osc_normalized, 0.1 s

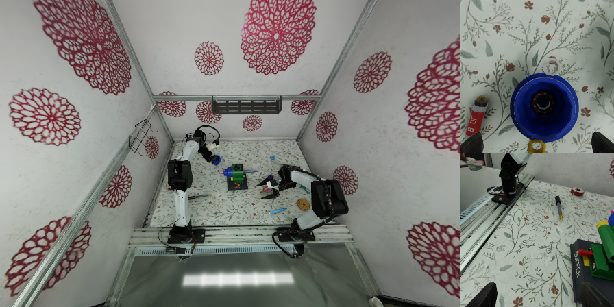R 198 -122 137, -16 95 -28, 97 20 13, 71. L 498 192 109, 28 -39 -88, -85 -53 -3, 92. Camera -137 65 878, 65 -1 -76, -2 -100 0

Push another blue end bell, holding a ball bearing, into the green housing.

[-0.002, 0.001, 0.006, 0.006, 0.005, -0.005, -0.53, 0.000, 0.001, -0.002, 0.000, 0.000, 0.000, -1.00]
